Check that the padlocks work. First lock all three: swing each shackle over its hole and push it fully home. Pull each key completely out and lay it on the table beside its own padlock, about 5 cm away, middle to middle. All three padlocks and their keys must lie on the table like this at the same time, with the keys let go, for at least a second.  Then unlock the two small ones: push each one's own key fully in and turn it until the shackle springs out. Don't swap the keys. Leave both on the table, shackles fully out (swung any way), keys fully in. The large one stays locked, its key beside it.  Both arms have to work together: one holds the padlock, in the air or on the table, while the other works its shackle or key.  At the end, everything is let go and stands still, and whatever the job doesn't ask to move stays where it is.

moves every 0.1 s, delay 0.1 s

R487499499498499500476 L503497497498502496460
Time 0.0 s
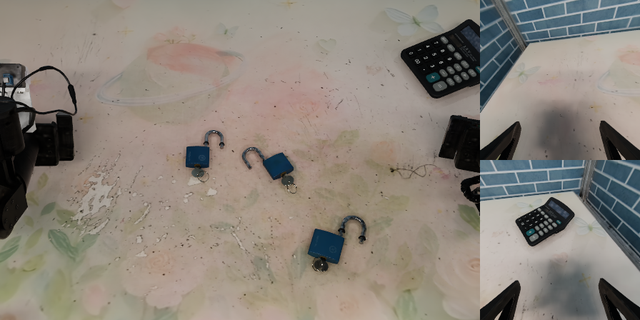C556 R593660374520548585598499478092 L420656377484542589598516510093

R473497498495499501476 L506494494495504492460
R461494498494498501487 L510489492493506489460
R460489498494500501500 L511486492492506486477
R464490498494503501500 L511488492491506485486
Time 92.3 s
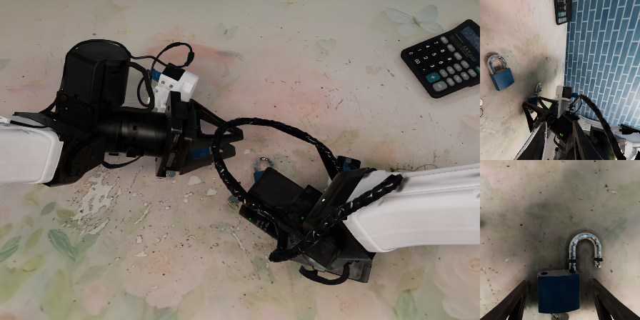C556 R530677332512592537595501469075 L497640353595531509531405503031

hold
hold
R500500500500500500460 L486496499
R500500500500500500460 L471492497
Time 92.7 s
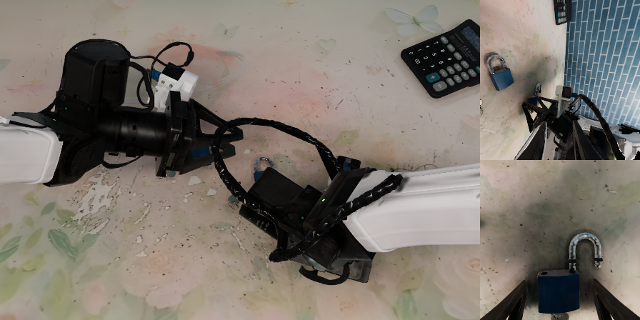C556 R530677332512592537595501469066 L496640353595531509531405503031

R500500500500500500460 L473492496
R500500500500500500460 L499501495
R500500500500500500460 L527514494497505500500
R500500500500500500460 L529517495496505501500
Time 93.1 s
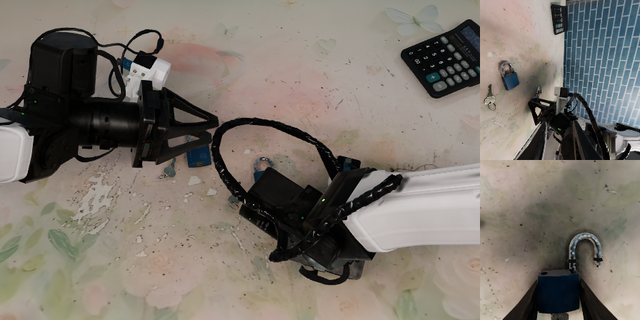C556 R530677332512592537595500469045 L490636355594530514530405501031

L519513500497502501500
L507502506
R500494500 L504497508
R500488500 L504498507
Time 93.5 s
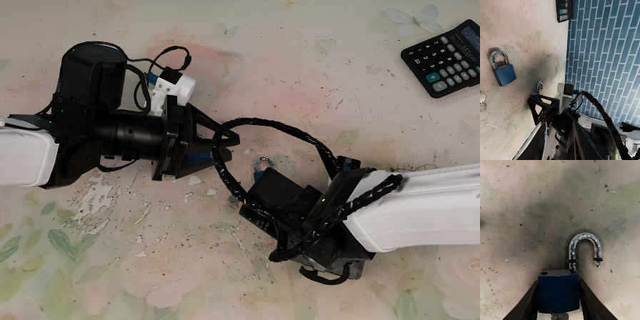C556 R530677332512592537595500469045 L496641352595531508531405504031

R500475500 L504498506
R499462501 L504499506
R495462503502495503490 L503500504
R493468504504490505490 L501501502
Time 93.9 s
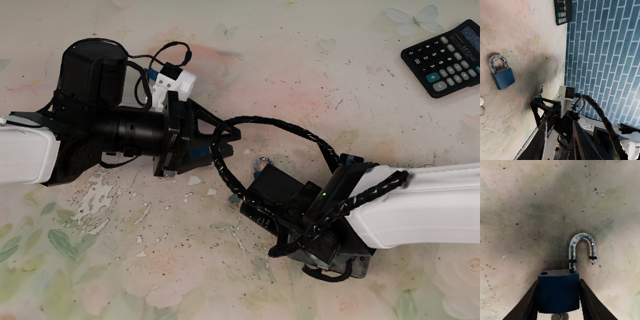C556 R531673332514592536595498469045 L496640353595531509531405503031

R495477503504483504490
R496482503504478503490
R494483504504474504490
R489482506505472506490
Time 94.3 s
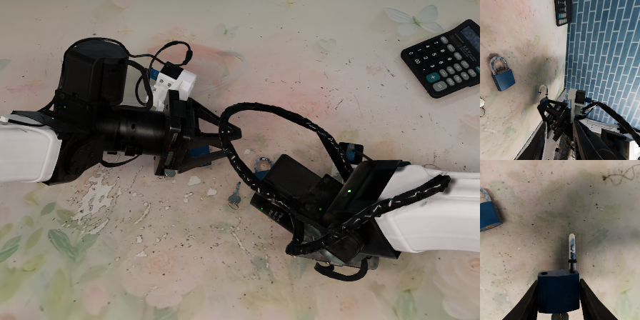C556 R531667331507591540599499484045 L496640354595531510531405504031

R485481508506471507490
R483480509506471508490
R482480510506470508490
R481480511506470509490
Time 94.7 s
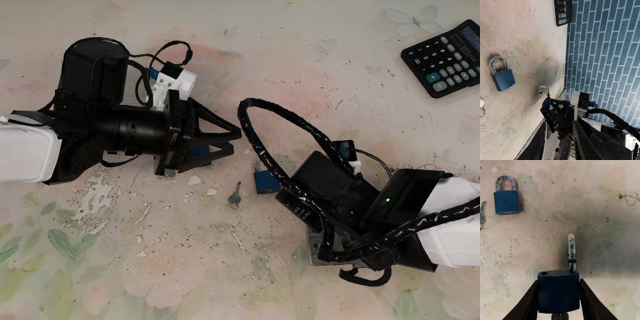C556 R531665331496591542599500510045 L496640354595531510531405503031

R479479511507469509490
R477479511507468510490
R476478511508468510490
R475476511509468511490
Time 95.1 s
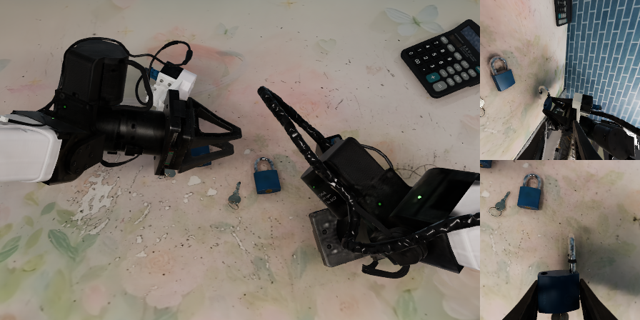C556 R530664332483590540593501536045 L496640354595531510531405503031

R474475511509467512490
R474474511509467512490
R473474512510467513490
R473473511510466513490
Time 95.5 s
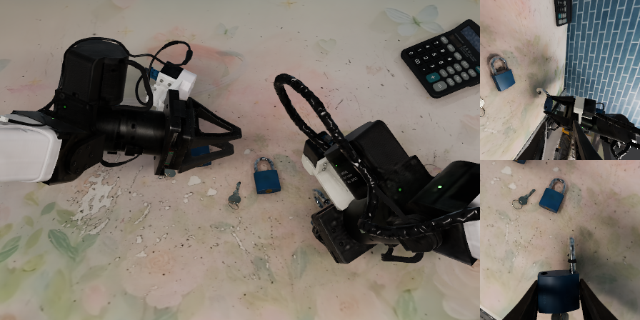C556 R528662333471589534581503559045 L496640354595531510531405503031

R472471512511466514490
R472470512511466514490
R470469513511466514490
R469467515512465514490
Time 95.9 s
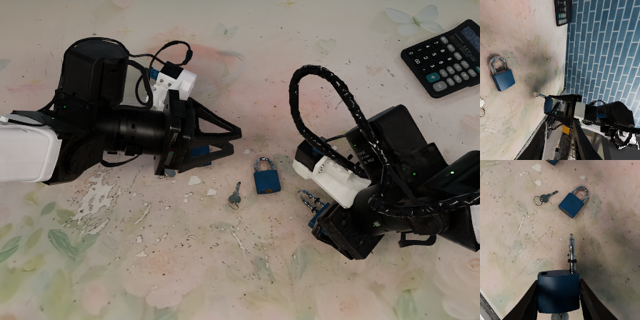C556 R527662333460588526562505578045 L496640354595531510531405503031

R470465515512465515490
R472466513511465514490
R474468510510466514490
R475470508509466514490
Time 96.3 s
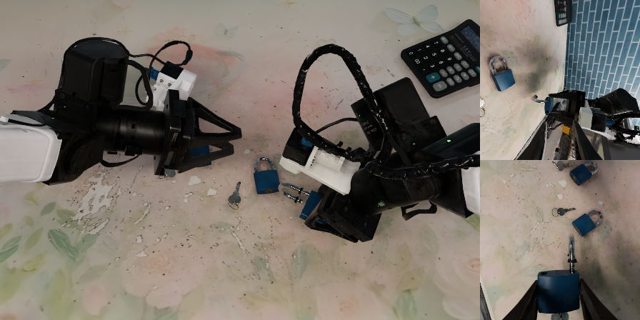C556 R523659336449585515534503594045 L496640354595531510531405503031

R479473505508474513490
R481473504507475513490
R481473504507474513490
R482474506506478512490
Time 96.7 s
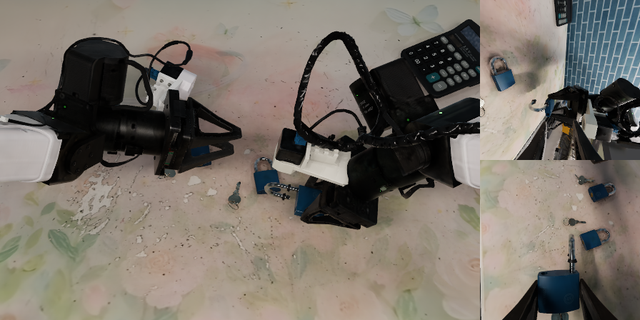C556 R520657337444583505511501599045 L496640354595531510531405503031

R483475505506479512490
R484475502505480512490
R486476502504484512490
R487477502503489512490
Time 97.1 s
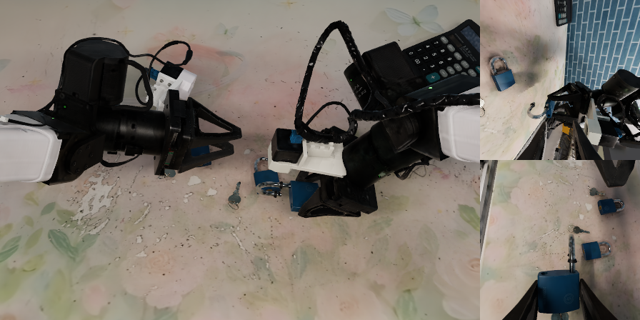C556 R519656338443582498495498600045 L496640354595531510531405503031

R489478501502493512490
R488479502501495511490
R488479503501496511490
R488479504501497511490
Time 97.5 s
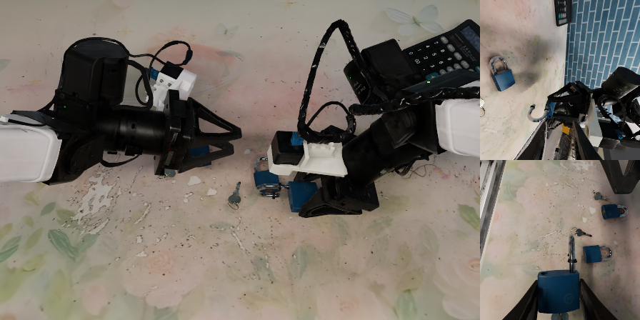C556 R519656338442581497491498600045 L496640354595531510531405503031

R489480503501498510490
R492486500500498508490
R494490498500498506490
R496493499500499504490
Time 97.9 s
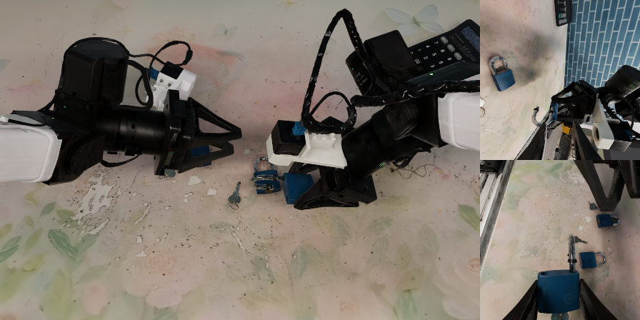C556 R517652339437578496490497599045 L496640354595531510531405504031

R497494500
R499496501
R499497501
R500498501
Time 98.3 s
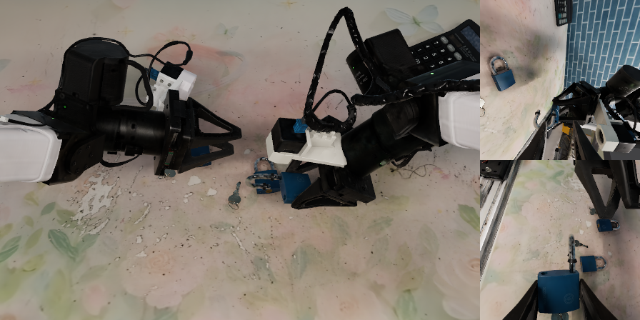C556 R516651338435576495489497599045 L496640354594531510531405504031

R500498501
hold
hold
hold
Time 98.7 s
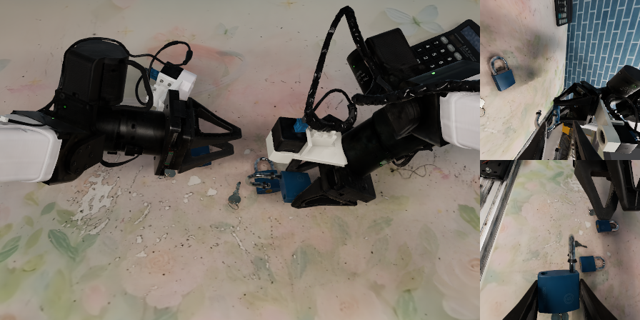C556 R516651338435576495489496599045 L496640354594531510531405504031

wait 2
L512501498
L523502495500499500500
L534506497
L537508502
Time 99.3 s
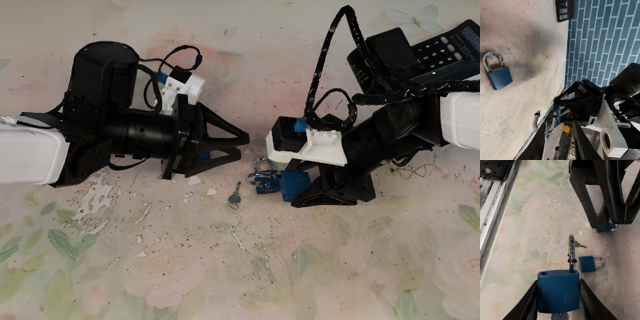C556 R516650338435576496489496599045 L502642351594532506532405504031

L524507504502495499500
L510504502502495498500
L502500497503495498500
L499503490502496499500
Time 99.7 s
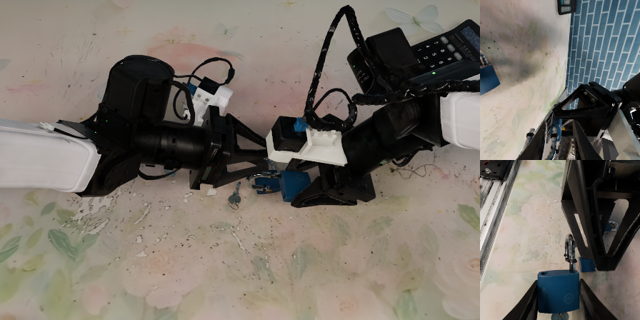C556 R516650338435576496489496599045 L508645350594533507532405504031

L500503483501497499500
L501498481501498498500
L502492485503498498500
L499489490503497497500
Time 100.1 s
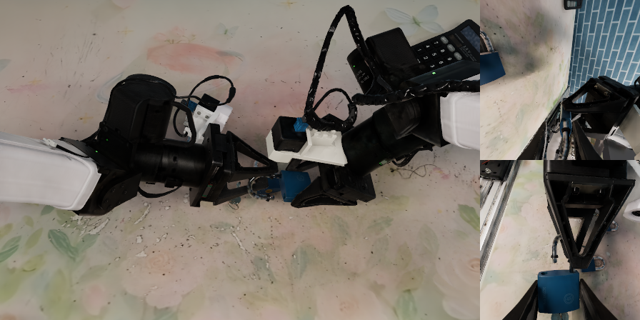C556 R516650338435576496489496599045 L508648344594534507534406506031

L497490492503497497500
L494492491502497498500
L495492491502497498500
L495492491503498498500
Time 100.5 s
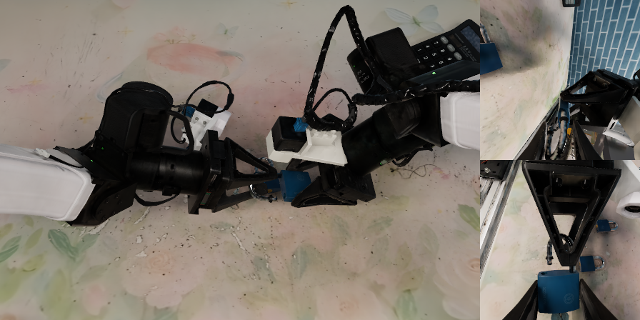C556 R516651338435576496489496599045 L507647342594533508533406506031

L495493491502498498500
L496494492502498498500
L497495495502498498500
L498494497502498498500
